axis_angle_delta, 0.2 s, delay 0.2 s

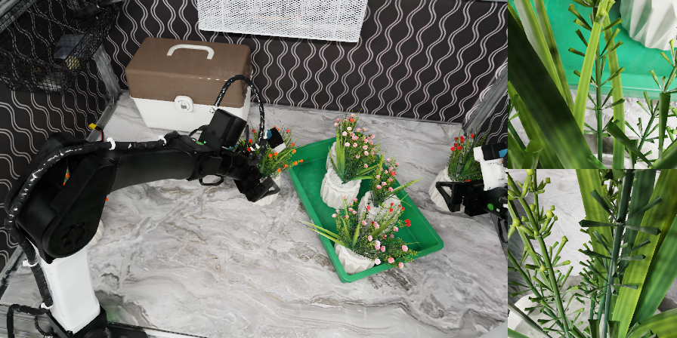R 420 -425 116, 79 30 -53, 35 -94 -1, 91. L 396 16 92, 36 -62 -70, -85 -53 3, 92. Camera -75 -21 720, 61 9 -79, 14 -99 0

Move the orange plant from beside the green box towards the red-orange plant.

right position: 0.0 0.0 0.0; gripper: 5.0
left position: 0.2 -0.1 2.3; rotation: -0.53 -0.83 -0.18 3.2; gripper: 5.0
